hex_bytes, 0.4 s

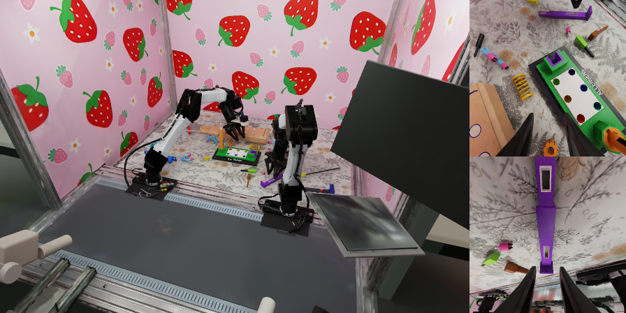R 172 822 1033, -21 96 -17, 61 0 -79, 37. L 28 794 1302, 43 77 -47, -74 0 -67, 45. Camera 872, 0 58 82, 100 0 0

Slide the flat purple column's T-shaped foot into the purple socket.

84079C8BB87285C7EE9E380080080080080080086B
